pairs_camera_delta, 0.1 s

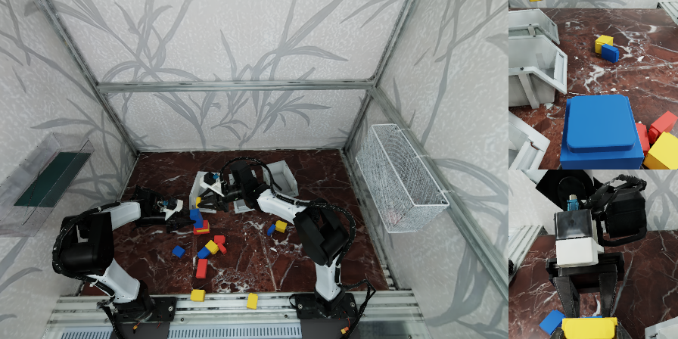R -185 113 778, -96 26 12, -10 -70 70, 30. L -236 185 843, 95 8 29, 12 77 -63, 31. Camera 886, -1 -63 -78

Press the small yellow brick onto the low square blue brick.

R: position x=-8 y=+2 z=-5 rotation rx=+0.1 ry=-1.5 rz=-0.2 grip=-30 | L: position x=+0 y=+0 z=+0 rotation rx=-0.1 ry=+0.1 rz=+0.0 grip=-31
